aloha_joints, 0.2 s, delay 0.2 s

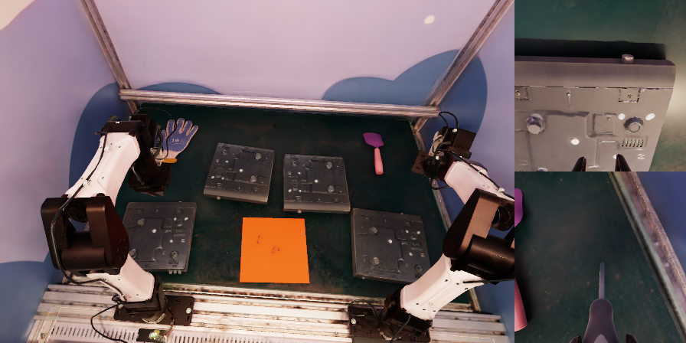R joints -18 104 72 -19 -1 0, 448 -466 119, 60 -20 -78, -33 -94 -1, 26. L joints 8 94 78 -75 1 0, 283 334 141, -2 -1 -100, 11 -99 1, 19. Camera -92 43 851, 55 2 -84, 6 -100 2
[0.140, 1.645, 1.370, -1.314, 0.010, -0.003, 0.19, -0.318, 1.815, 1.255, -0.333, -0.015, -0.003, 0.26]

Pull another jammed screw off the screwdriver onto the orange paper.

[0.140, 1.645, 1.370, -1.314, 0.010, -0.003, 0.20, -0.308, 1.844, 1.209, -0.184, -0.002, 0.003, 0.00]
